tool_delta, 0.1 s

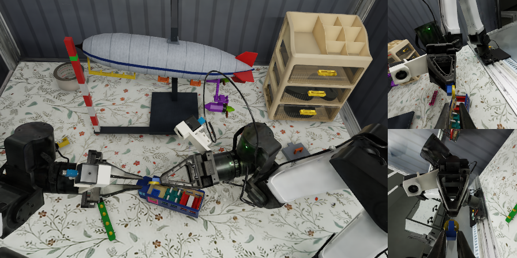R -28 504 280, -96 -4 -29, -16 90 40, 11. L -86 500 269, 99 14 4, -2 40 -92, 11. Camera 696, 4 78 63, 100 -5 0

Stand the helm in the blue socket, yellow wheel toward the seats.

R500500500500500500489 L499498501501499500499
